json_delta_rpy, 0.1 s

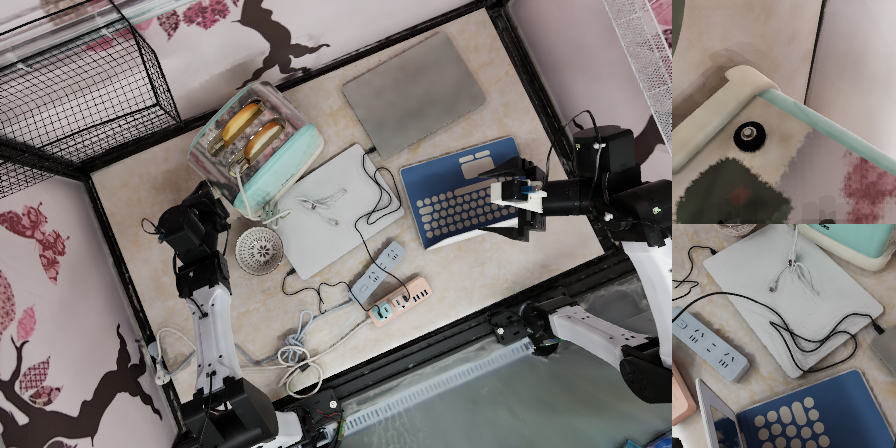R 303 -208 282, 32 69 -64, 90 -43 -2, 93. L 562 278 113, 77 -17 -62, 63 10 77, 31. Camera 327 70 959, 7 -3 -100, -39 -92 0

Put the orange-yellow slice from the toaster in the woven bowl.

{"right": {"grip": 0.97}, "left": {"position": {"x": -10.3, "y": -7.3, "z": 0.0}, "rotation": {"roll": -0.1, "pitch": 0.3, "yaw": 2.8}, "grip": 0.26}}
